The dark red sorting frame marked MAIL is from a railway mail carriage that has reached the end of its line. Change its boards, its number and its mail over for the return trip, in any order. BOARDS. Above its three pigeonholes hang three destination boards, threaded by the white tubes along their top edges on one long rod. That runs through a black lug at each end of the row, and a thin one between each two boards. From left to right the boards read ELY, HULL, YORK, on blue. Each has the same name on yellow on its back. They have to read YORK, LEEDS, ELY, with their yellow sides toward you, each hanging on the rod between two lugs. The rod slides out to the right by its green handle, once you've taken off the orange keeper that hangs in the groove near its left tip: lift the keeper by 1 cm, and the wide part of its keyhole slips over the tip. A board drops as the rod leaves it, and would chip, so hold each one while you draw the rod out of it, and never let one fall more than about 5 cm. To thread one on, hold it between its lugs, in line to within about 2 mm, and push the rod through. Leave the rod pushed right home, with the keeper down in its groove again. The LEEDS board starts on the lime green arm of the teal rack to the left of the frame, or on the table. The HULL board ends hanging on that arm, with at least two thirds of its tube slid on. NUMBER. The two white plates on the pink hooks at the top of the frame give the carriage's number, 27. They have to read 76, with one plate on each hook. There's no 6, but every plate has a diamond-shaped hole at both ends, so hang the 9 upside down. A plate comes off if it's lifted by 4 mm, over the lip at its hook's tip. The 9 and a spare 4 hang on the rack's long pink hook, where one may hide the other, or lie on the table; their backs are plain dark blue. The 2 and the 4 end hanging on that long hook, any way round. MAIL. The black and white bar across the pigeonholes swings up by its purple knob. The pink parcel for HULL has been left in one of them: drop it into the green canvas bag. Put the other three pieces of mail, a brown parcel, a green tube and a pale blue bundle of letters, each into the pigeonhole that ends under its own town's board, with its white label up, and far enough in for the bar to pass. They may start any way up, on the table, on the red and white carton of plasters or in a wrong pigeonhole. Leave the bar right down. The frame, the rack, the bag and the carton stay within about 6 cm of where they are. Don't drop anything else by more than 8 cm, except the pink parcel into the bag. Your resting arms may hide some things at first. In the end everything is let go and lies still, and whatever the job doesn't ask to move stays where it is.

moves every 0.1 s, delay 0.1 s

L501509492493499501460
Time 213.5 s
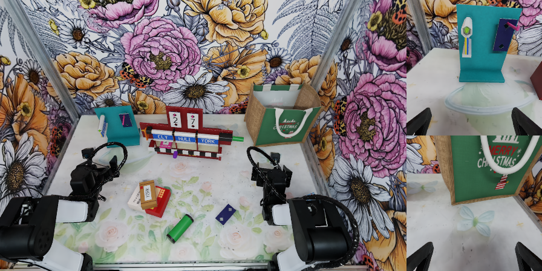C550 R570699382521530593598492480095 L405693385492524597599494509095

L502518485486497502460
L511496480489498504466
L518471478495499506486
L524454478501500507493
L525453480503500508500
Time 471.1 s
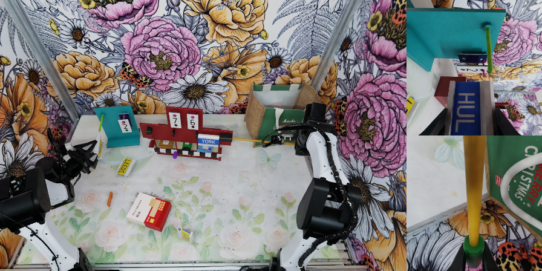C550 R598678390527584547510449586017 L400684394552502585500400502054

L505492504502502500490
L504493503
L502495502
L501497500
hold
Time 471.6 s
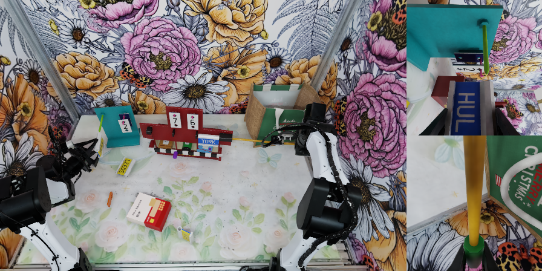C550 R598678390527584547510449586017 L402682395553501585499400501054

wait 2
L501499503
L501500506
L502499509
L501501510
L500503507
L498505504
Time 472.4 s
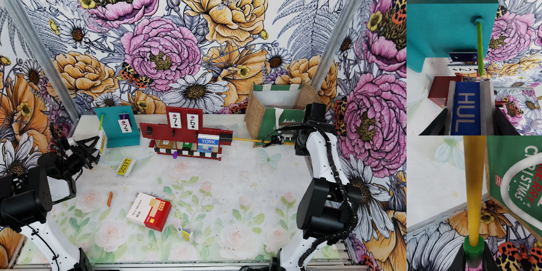C550 R598678390527584547510449586017 L404680397556499583500400499054

L497506503
L496506502498498499490
L496506502498498499490
L496505502
L497503502
L498501501
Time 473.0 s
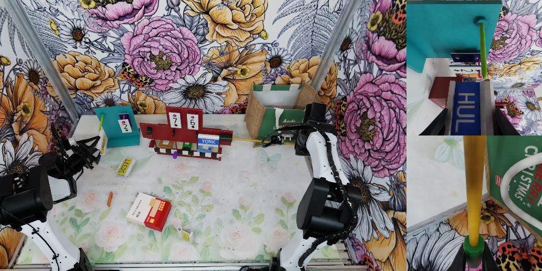C550 R598678390527584547510449586017 L403682397555500584500400500054

L498501501
hold
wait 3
L499501503
L498501506
L497501509
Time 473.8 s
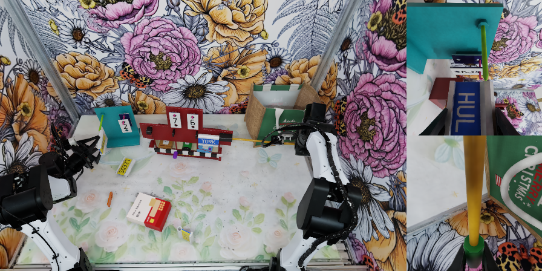C550 R598678390527584547510449586017 L403682398555500584500400500054

L495499511
L496499507
L496499504
L497500502
L496500502
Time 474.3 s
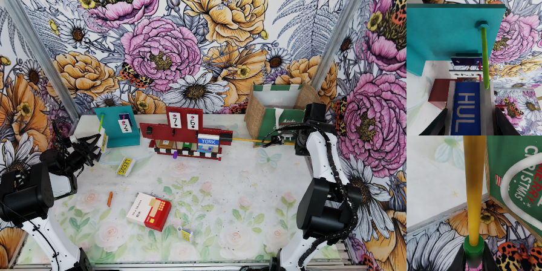C550 R598678390527584547510449586017 L403682400556500583500400500054

L497500502
L497500502
L497500502
L497500501
L497500501
L497500501
L497500501
L497500501
L497500501
L497500501
L497500501
L497500501
L497500501
L497500501
L497500501
L497500501
L498500501
L498500501
L498500501
L498500501
L498500501
L497502508499499501490
L496504514498500503490
L495504520498500503490
L495504520499500503490
L496505519499501503490
L496504519499501503490
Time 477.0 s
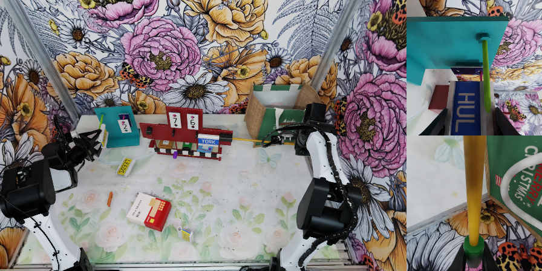C550 R598678390527584547510449586017 L402682407555502583502400501054

L496502519500502503490
L496500518500502503490
L497500515500502502490
L498499513
L499500507
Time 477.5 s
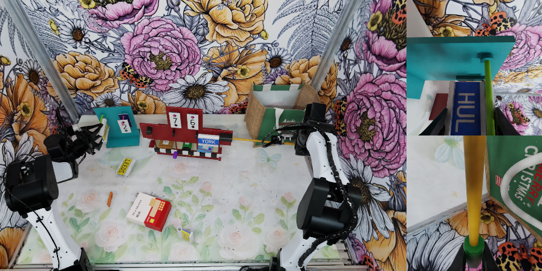C550 R598678390527584547510449586017 L401682415556504583504400502054

L499500503
hold
hold
hold
L498495491501500501490
L496491483500499500490
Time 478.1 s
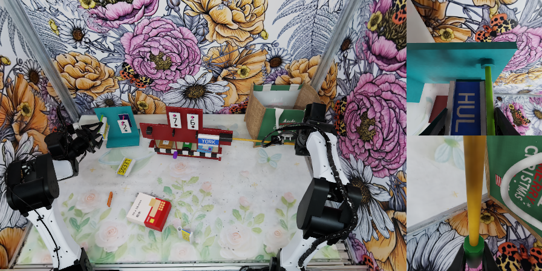C550 R598678390527584547510449586017 L400683416556504583504400502054

L497488478501499500490
L498484473
L500479469504501502490
L502478464506502502490
L503478459507504503490
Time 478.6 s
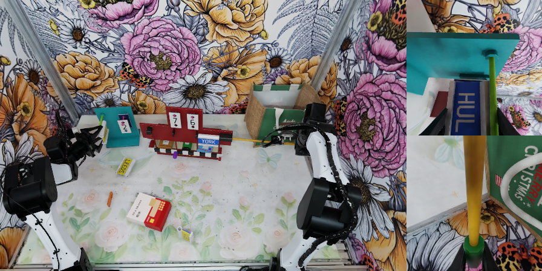C550 R598678390527584547510449586017 L401683410554507584503400506054

L505478458508505503490
L506477458509506504490
L508477458510506504490
L510479464509507504490
L516481469508509504490
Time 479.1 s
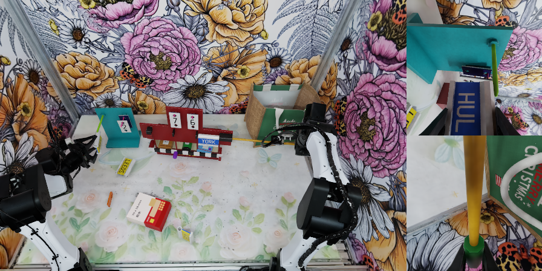C550 R598678390527584547510449586017 L397684399549508587501400508054

L518487472506510503490
L517495471504510502490
L517495478504511502490
L519492485505512502490
L524489493506514503490
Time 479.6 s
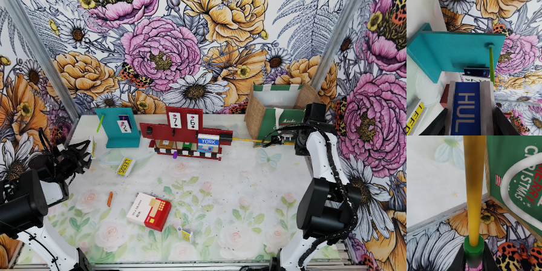C550 R598678390527584547510449586017 L393685394544508589501400508054

L526490497505515503490
L526491497505515502490
L527494494504515502490
L527497491503514501490
L527496490503514501490
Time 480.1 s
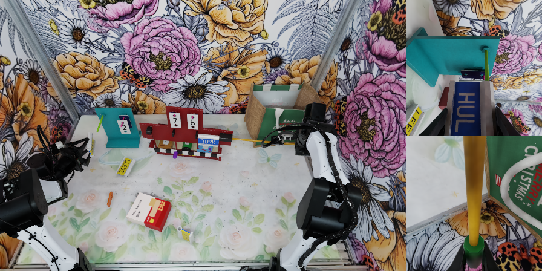C550 R598678390527584547510449586017 L392683396544506590503400505054

L527496490503514501490
L527496490503514501490
L526497490502513501490
L521498491501512500490
L515500492500509500490
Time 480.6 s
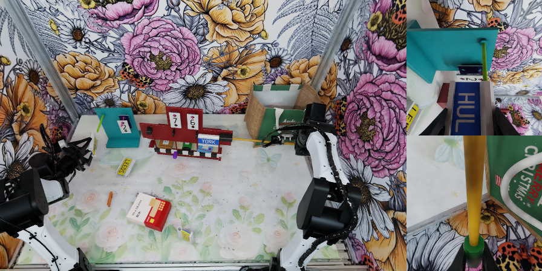C550 R598678390527584547510449586017 L396682395549505587504400503054

L509500493500506500490
L505500495500503500490
L503500497
L500498499
L499497501
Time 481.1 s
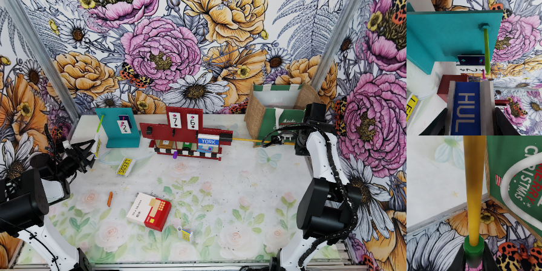C550 R598678390527584547510449586017 L399683393555505583504400503054

L499497501
L499497501
L499497501
L499497501
L499497501
L499497501
L499497501
L499498501
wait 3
L498502498499504499490
L496504495497508499490
L493503498498509499490
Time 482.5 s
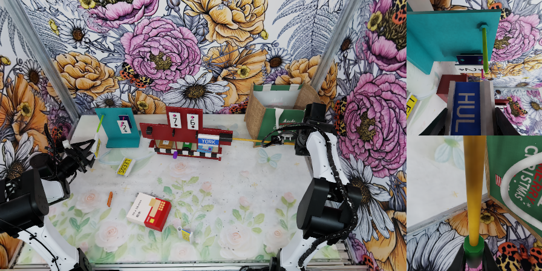C550 R598678390527584547510449586017 L400682393557504582504400502054

L490504502498507499490
L494506506498505499490
L499510510498503499490
L501513508497502498490
L500513505496502498490
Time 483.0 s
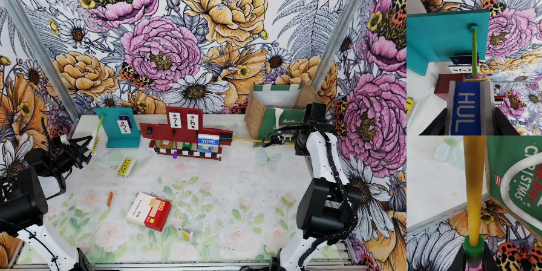C550 R598678390527584547510449586017 L397679395561503580506400499054

L500512503496502498490
L499511503497501498490
L499512502497501498490
L499512502497501498490
L499510502497501498490
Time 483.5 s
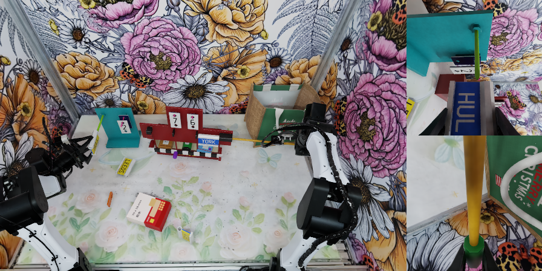C550 R598678390527584547510449586017 L397681396561504579505400501054

L500505501
hold
hold
hold
hold
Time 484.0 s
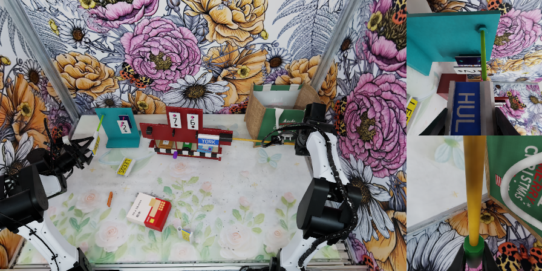C550 R598678390527584547510449586017 L397682396561504579505400501054

L500501504
L499501508
L500501511500500500490
L502501511
L502501508
